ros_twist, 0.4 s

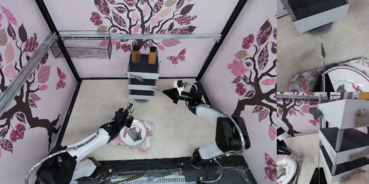R 375 -148 247, 39 92 -6, 92 -39 0, 2. L 293 89 126, 70 -38 -60, -53 -85 -7, 5. Camera -112 80 870, 62 -7 -78, -9 -100 2

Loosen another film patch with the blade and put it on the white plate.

right_twist: {linear: {x: -0.004, y: -0.016, z: 0.094}, angular: {x: 0.00, y: 0.02, z: -0.07}}
right_gripper: {position: 0.000}
left_twist: {linear: {x: -0.094, y: 0.061, z: -0.009}, angular: {x: 0.34, y: 0.52, z: -0.24}}
left_gripper: {position: 0.000}
